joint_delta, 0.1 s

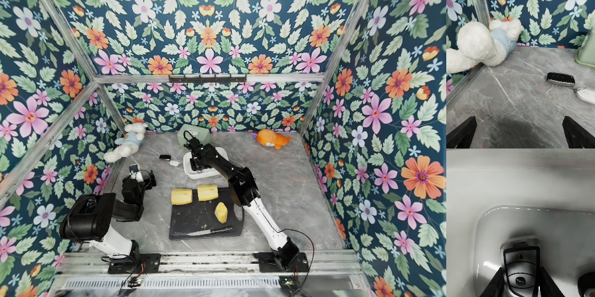R joints 40 153 141 -56 0 23, 460 79 21, 28 25 -93, 31 -94 -16, 36. L joints 3 94 17 62 -10 1, 379 353 87, 94 22 -27, 21 -98 -7, 93. Camera -112 -63 889, 63 0 -78, -1 -100 -1

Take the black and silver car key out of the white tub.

R500409407554502499494
